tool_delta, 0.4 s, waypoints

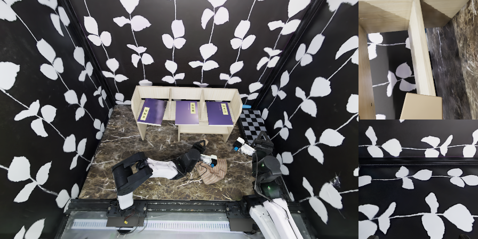R 397 594 374, 31 -4 95, -1 -100 -4, 69. L 147 734 414, 53 23 82, -17 97 -17, 31. Camera 893, 1 78 63, 100 -2 0

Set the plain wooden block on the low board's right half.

R465493512505501499501 L528483533506494496469
